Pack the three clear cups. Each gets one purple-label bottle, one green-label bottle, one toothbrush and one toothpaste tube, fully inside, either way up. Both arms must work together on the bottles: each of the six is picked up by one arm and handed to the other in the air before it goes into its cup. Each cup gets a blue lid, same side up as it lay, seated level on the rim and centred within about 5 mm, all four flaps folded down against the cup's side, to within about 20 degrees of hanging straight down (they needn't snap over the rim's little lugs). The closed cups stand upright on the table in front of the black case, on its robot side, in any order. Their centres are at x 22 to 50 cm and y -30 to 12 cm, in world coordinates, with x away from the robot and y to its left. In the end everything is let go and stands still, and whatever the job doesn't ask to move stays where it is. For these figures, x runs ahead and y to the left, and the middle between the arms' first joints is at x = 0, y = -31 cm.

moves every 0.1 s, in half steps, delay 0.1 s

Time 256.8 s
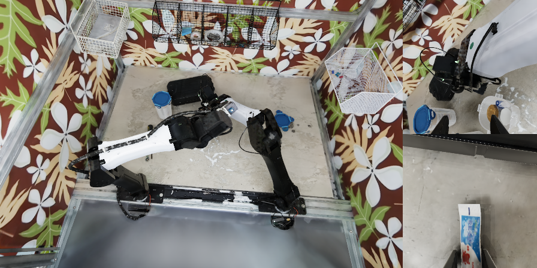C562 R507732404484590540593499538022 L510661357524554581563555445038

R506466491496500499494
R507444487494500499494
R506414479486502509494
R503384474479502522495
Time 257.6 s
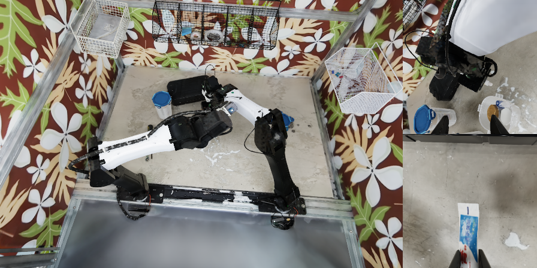C562 R509713396468592521593526527017 L510661357524554581563555445038

R496318385419556572500
R485334369407562570500
R476354371403564559500
R480366380403562550500
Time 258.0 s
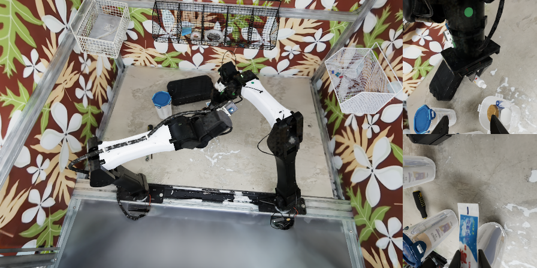C562 R509691383443582502581557482017 L510661357524554581563555445038

R490394406424548536500
R497420430442534525500
R502444458466520518500
R503458472481510513500
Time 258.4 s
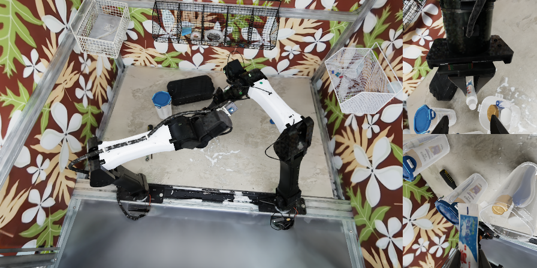C562 R507681373432573491566555449017 L510661357524554581563555445038

R506464479490504508500
R505464485497502507500
R507462487498500508500
R507464487500500508500
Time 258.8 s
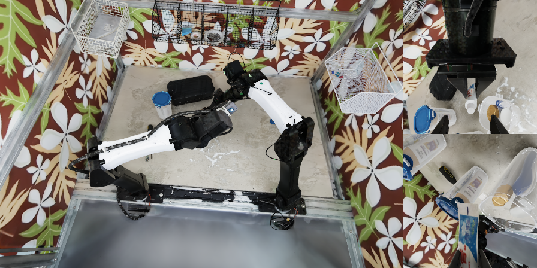C562 R506681372431572489564553445017 L510661357524554581563555445038

R504464489503500507500
R503470493503500505500
R503484496
hold
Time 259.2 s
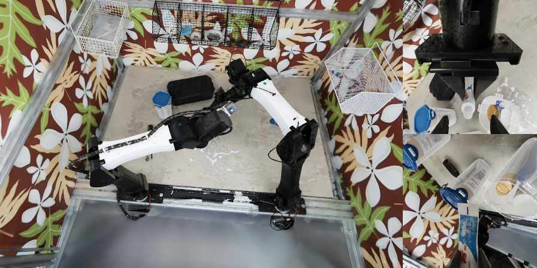C562 R507676369429570489563556445017 L510661357524554581563555445038

R501504504
R501504506
R499504506
R499504504
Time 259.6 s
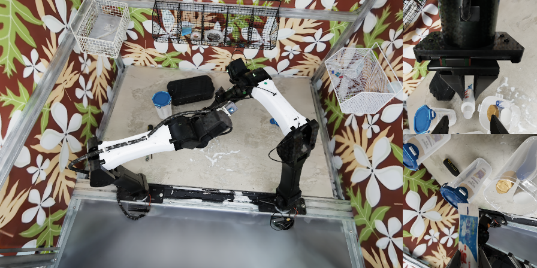C562 R507675370429570489563556445017 L510661357524554581563555445038

R497506504
R498506502
R500506502
R500506502
R500506502
R500506502 L497498504503486486500
R500506502 L497496507505474473500
R500506502 L492498509508458451500
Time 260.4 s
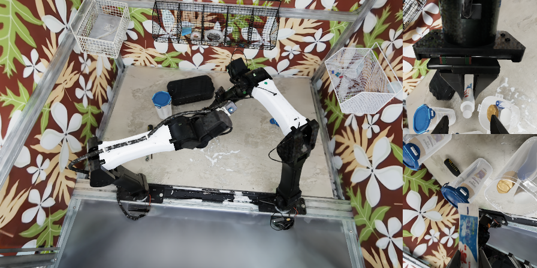C562 R507675370429569490562556445017 L509661358522553582567553448038

R500506502 L492498509511446433500
R500506502 L495500513512442427500
R500506502 L497498518512444425500
R500506502 L501508527509460445500
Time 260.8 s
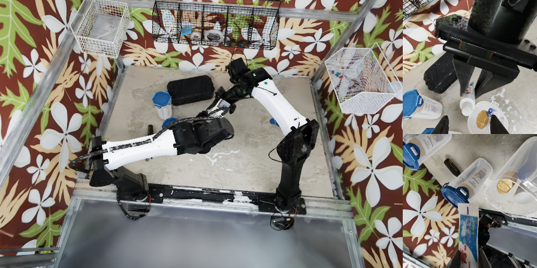C562 R507675370429569490562556445017 L508664359516546588587536466038

R498506502 L502520531507476465500
R500504502 L503518529506488481500
R500504502 L499512528504492489500
L500502520503494493495
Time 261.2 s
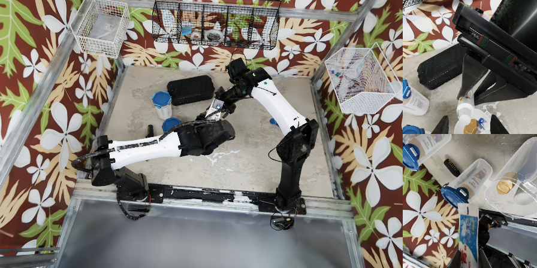C562 R507676370429570489562556445017 L508668362512541590595522478038

L499500514503496494495
L500500508502498498493
L498500508502498498493
L498500508502498500493
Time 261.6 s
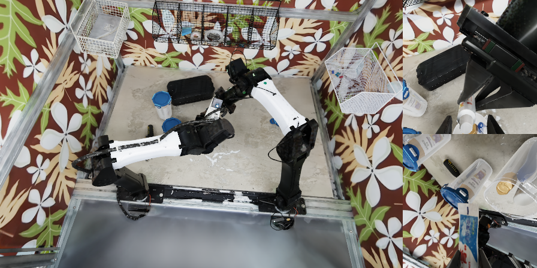C562 R507676370429570489563555445017 L509668363512541591596520479031

L498500508502498500493
L499500506500498500493
L499500504500498500493
L500500500500500502493
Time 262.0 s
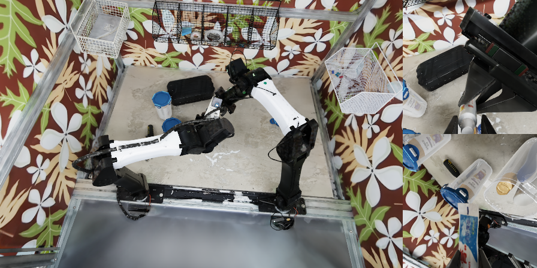C562 R507676370429570490563555445017 L508668364511540591596519480019

L500500498500500500493
L502500498500502500493
L502500498500502500495
L502500498500502500495
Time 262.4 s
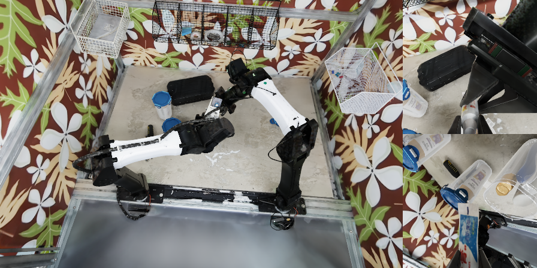C562 R507676370429570490563555445017 L508668364511540591596520480016

R498500500500500502522 L502500498500502500507
R498502500500500502522
R498502498500498500513
R501502494
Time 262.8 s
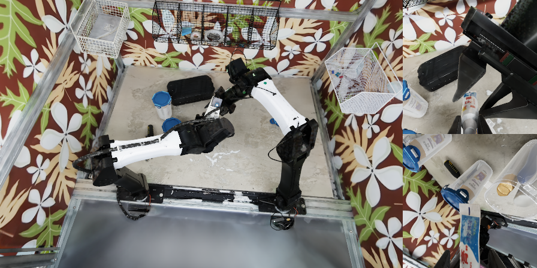C562 R507676371429570490563556446037 L508668364511540591596520480016

R512496492
R524490492496498497500
R549480497497498493500 L500500498498502502500
R575472504500500490500 L501504496
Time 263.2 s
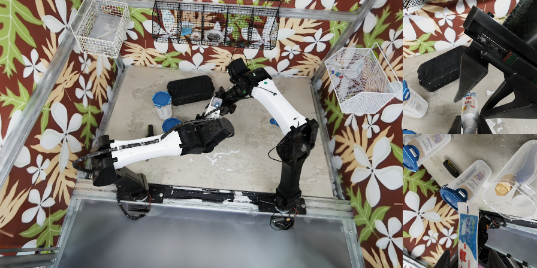C562 R509675371430570490563556446037 L508668364511540591596520480016

R607496517507502477511 L501508494489512514500
R630528521509502465511 L502512492481522525500
R650566527511502451517 L503510493466540538500
R661584533517502446511 L503500496454552546500
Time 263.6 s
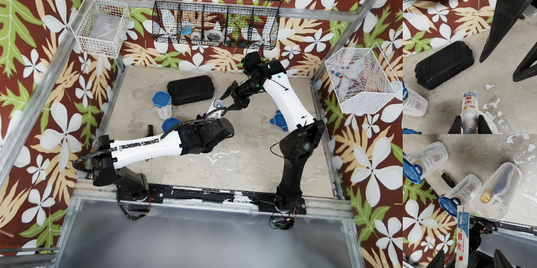C562 R526675377437578497567552447053 L509670363515548586591527470016

R669598533517502442517 L503496496443570550500
R673594532522502441512 L507510487434586556500
R674576536528502442517 L505526474427600553500
R673564542531502443511 L507532463422610546500
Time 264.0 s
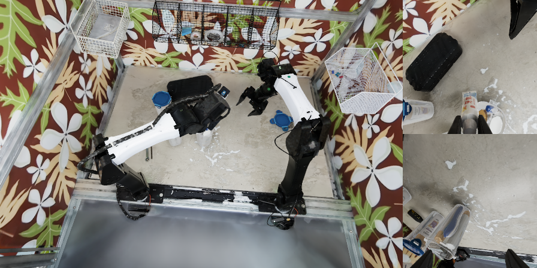C562 R552693383460592502577534446074 L510666367526572564570532436016

R674558546532504441515 L503534454423612532500
R674562546528506440510 L500530445425610520500
R676564546526508440510 L500524447439588509500
R678562547526510440505 L501516453455566503500
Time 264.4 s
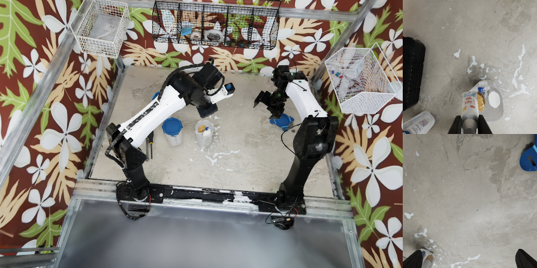C562 R578706389485598512582519445091 L510670368535591523529513405016

R667558545525512444500 L500508459472542499500
R657556541522512447500 L499498471482522497500
R617544529514510460500 L498494479488510498500
R584536518508508469500 L500494488493506497500
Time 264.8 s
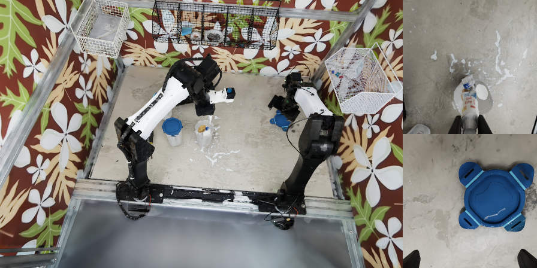C562 R601716394508597521581506441093 L510671365536593509514504401016

R549524510502506480500 L500494490493502497500
R529516499500504488500 L500496492492502498500
R517510495498502491500 L500496492492500498500
R514508492497502493500 L499496494492500498500
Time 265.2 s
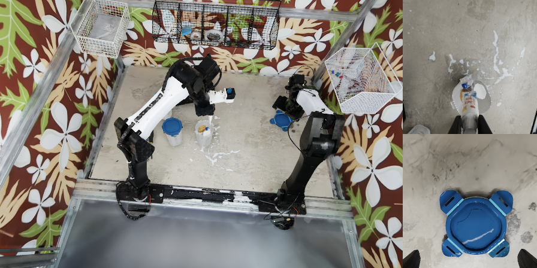C562 R606718396514596523580503440093 L510671364537593508513503401016

R512508490497502493500 L499498494494500499500
R512508490497502493500
R510508490497502495500
R507504493
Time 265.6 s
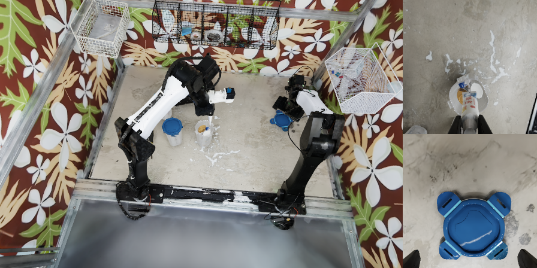C562 R607719395516596523580501440093 L510671363537593505513500401016

R505500497
hold
hold
hold
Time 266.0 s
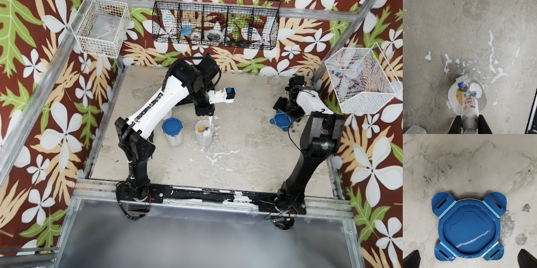C562 R607719395517596522580500440093 L510671363537593505513500401016

hold
R497502504504500503500 L503506505500500498500
R497504507509498508500 L507510507503498496500
R500514510514498513500 L509524508501498494500
R502518513519498520500 L507538505
R501518515521498520500 L504532501
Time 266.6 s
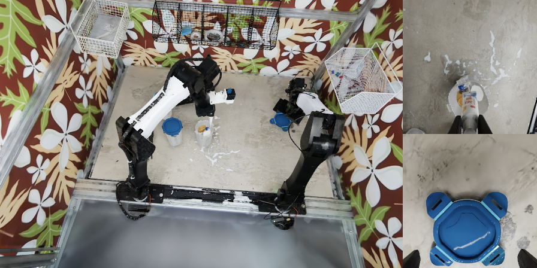C562 R609724393514596523579503439093 L511676364536593503513498401016

R499514518522498521500 L502518500505496493500
R494508519520496514500 L504498499508496491500
R492506521517496509500 L507492497506498491500
R490502518513496505500 L511488496505498493500
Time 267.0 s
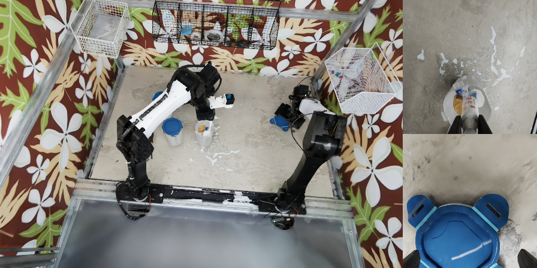C562 R610730393509596526578510438093 L511681364536593503513498401016

R489502516509498504500 L512490492505498495500
R487500514504498501500 L512494490505500495500
R483500513500498500500 L510500492
R486502511497500495500 L510510492
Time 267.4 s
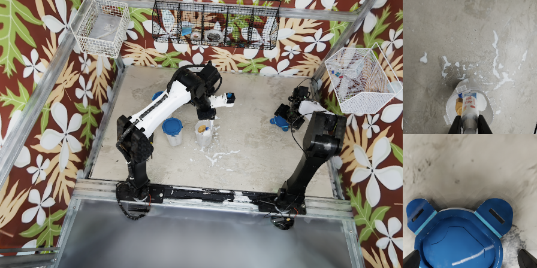C562 R610731393509595529578511439093 L512681365538593504515498401016

R488506512494500491500 L507514493505500497500
R488506512490500488500 L505520495505500495500
R490508510489500486500 L503524494507500493500
R491512504488502488500 L501528496507502493500
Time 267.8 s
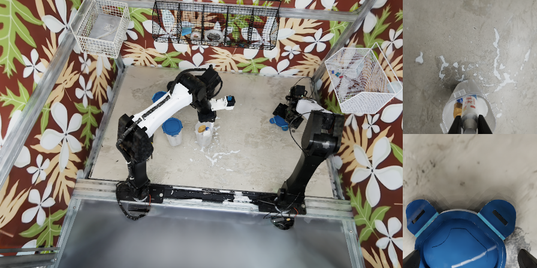C562 R609731395514595527579505439093 L512687365537593503515497401016

R492514500487502491500 L500532500510502492500
R493514495491502496500 L501538504510502492500
R493514495492502498500 L500544502507502493500
R493514493492502500495 L499540504507502493500
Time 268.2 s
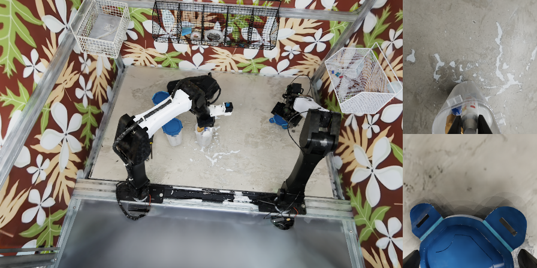C562 R609731396517595526580502439093 L512697364537593502514497401016

R493516493492502500495 L499534504507500493500
R493514493492502500494 L497520504507500493500
R493514493492502498494 L496512501507500495500
R495514493492500498494 L500496502507500495514
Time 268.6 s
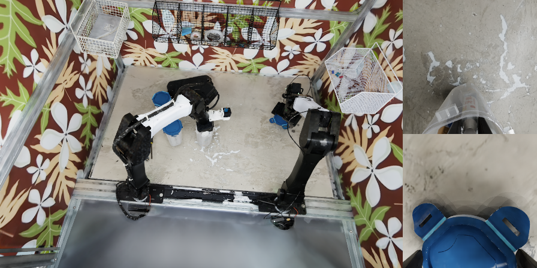C562 R608731397517595525579502439085 L511703364537593502515496401016

R498514491494500499494 L500490500507500495510
R498514489494500501494 L498488500507500497505
R498514487494500501495 L496490497
R495508483491498502494 L495482495504502499500
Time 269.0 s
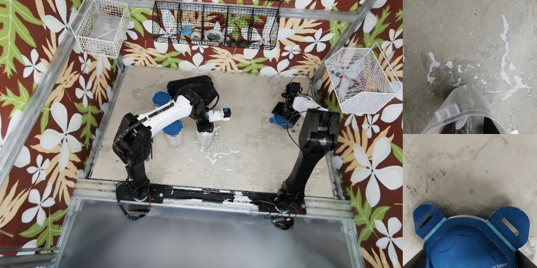C562 R609731397519595525579501438080 L511704364537593502514497401026

R493500482491498502494 L493476495
R484478477489492504494 L492456490
R476448479491484504495 L492436490502502498500
R445428467487464506500 L490418490498504498500
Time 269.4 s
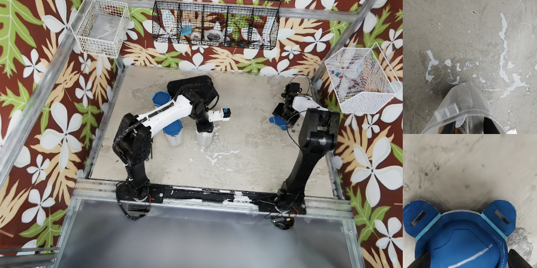C562 R608731394518596519579497439072 L511701364536593501514496401026

R415406465491444506500 L485412485494506497500
R377388460496420511500 L457424481476506497500
R351376457499404516500 L431442478459508500500
R340378451502396521500 L403448477459500500500
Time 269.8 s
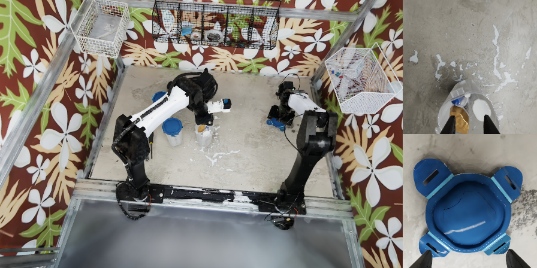C562 R593723387511599513594493467071 L508686366541591498514492401026

R338388442500392522500 L390450470463494501500
R339394438501390525500 L395422453494484499500
R339392436505388525500 L408386448528478493500
R339390436511388529500 L422362438551474490500
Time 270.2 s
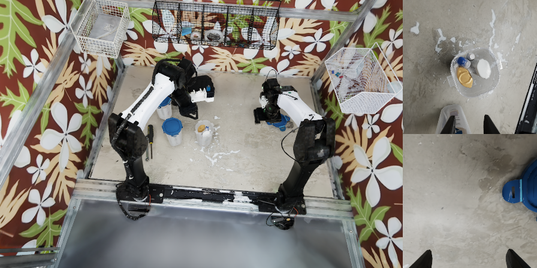C562 R569713378498600509598500521071 L492678366542591496523485404026

R340388434514388533500 L426364441557470491500
R342390433518388532500 L445410459542474496500
R342392433521386530500 L463454481528478501500
R348400434526390523500 L482492499511486506500
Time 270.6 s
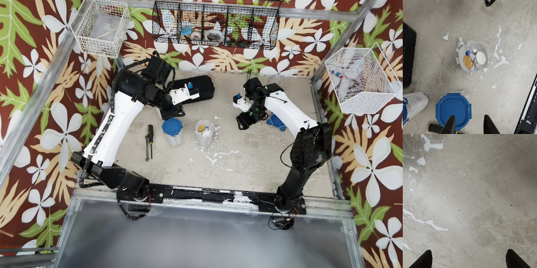C562 R545703369485599505572507570071 L482656356548584525534508406026

R357406440529396520500 L493506503505492505500
R391422452525420517500 L495506503503496505500
R419434464519442516500 L498506502
R455452481513466515500 L498506502
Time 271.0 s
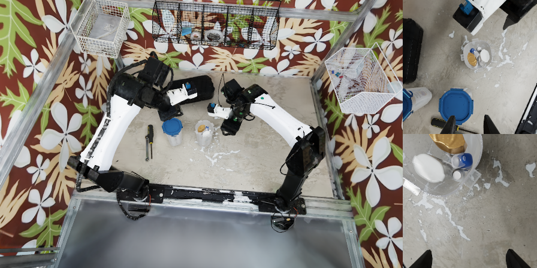C562 R525694360479598507533501594071 L481656356546585526536509407026

R475464491508482512500 L498506502
R486470497506490511500 L500504502
R488470498506492513500 L500500500
R486468499506494513500
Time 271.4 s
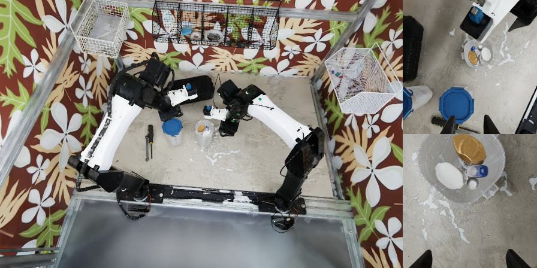C562 R525694360479597506528500596071 L481657357544586527536510407026

R486468499506494513500
R486470499506496513500
R488472498504496511500
R493478497504498509500
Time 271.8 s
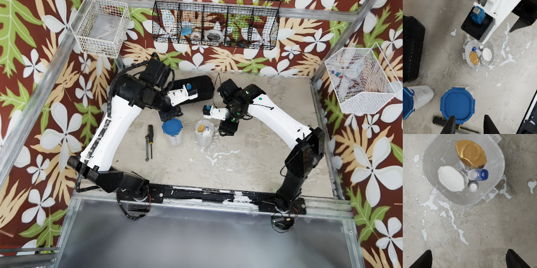C562 R524693360477597506526500596071 L481657357544585528536511408026

R496480497503500507500
R498484498
R500494500
hold
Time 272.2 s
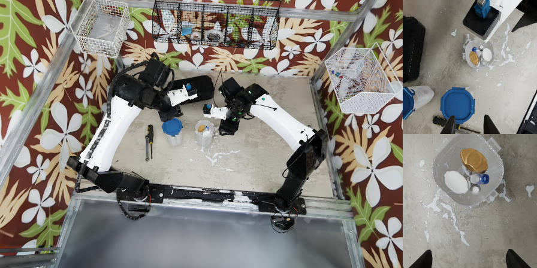C562 R523689359473596508526499597071 L481657357544585528536511408026

hold
R502504500
R502504500
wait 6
R516508511500514500500
R531514520498528498500
R568528538497556495505
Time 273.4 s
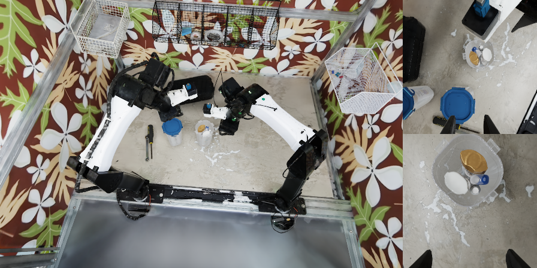C562 R523690359473596508528500596071 L481657357544585528536511408026

R603536559497580495505
R637544573497600493509
R650546580500612492506
R651548582503618493509
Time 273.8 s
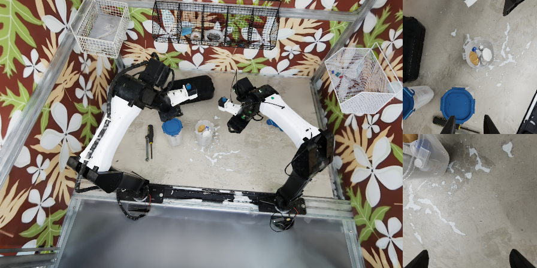C562 R540697367481597512563503578079 L481657357544585528536511408026

R653550583505620493506
R655550583509620494509
R657552583509622494506
R657562583509622494506
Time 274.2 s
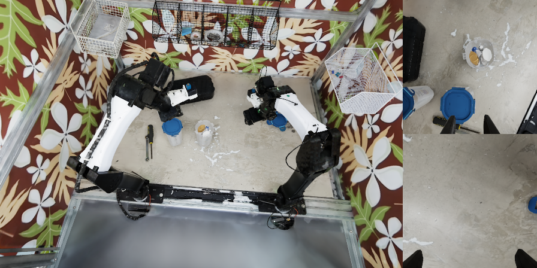C562 R568704380495597522598501519091 L481657357544585528536511408026

R658572579507622495500
R649572572509614496500
R642564568511608496500
R607544557511580494500
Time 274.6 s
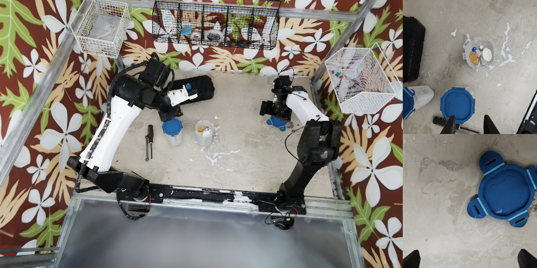C562 R591715389509597521592500461093 L481657357544585528536511408026

R578528548509558494500
R545514531507532493500
R527508519505518493500
R516508513501510494500
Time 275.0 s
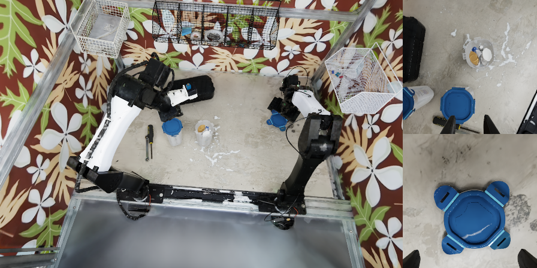C562 R600718394514597522581502442093 L481657357544585528536511408026

R512510511499506494500
R513510509499504494500
R511510506500502492500
R511510506499502494500
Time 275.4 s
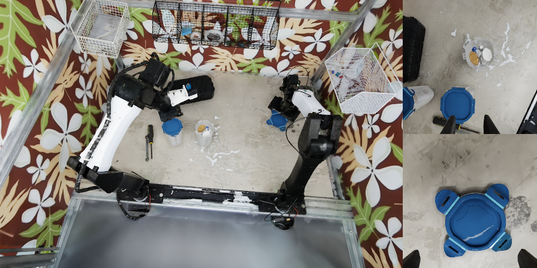C562 R600718395515596522580502440093 L481657357544585528536511408026

R507506505
R506504503
hold
hold
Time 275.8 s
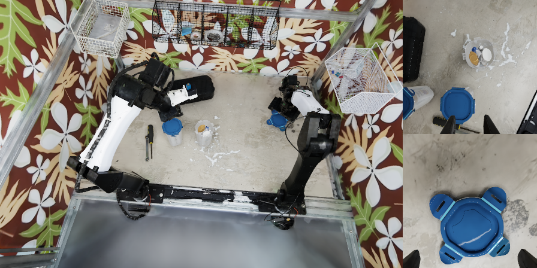C562 R601719395517596522579500439093 L481657357545585528536511408026

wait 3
R499500504503494505500
R498504510509488508500
R500516508513480515500
R504528503514474521500
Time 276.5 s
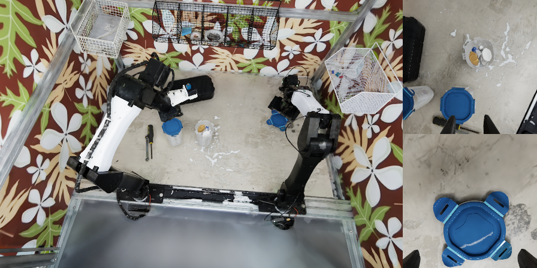C562 R602720397515595526581503441093 L481657357545585528536511408026

R507534493514476523500
R506526499517478520500
R497518504516482513500
R491514506513488509500
